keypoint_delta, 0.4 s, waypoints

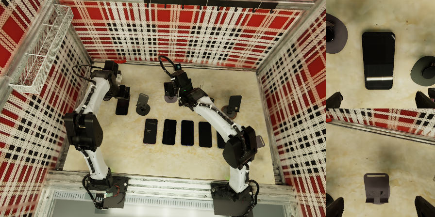R 72 733 483, -16 66 73, 98 1 20, 92. L -235 802 449, 2 98 18, 100 -1 -7, 94. Camera 915, 1 91 42, 100 -1 0

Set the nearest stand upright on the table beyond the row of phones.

R499499500496500500505500502 L500499501495501498504501497
